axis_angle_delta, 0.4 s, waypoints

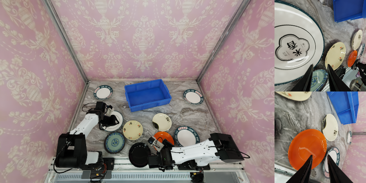R 109 -120 80, 71 -10 -70, 56 -52 64, 39. L 251 212 67, 18 -49 -85, -1 -87 49, 36. Camera -115 51 893, 63 0 -78, 0 -100 0

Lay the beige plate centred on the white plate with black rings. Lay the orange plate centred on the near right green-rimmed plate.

right position: -3.9 1.2 -0.4; rotation: -0.93 0.28 0.23 12.9; gripper: 3.8
left position: -2.7 -2.4 0.3; rotation: -0.55 0.74 -0.39 12.6
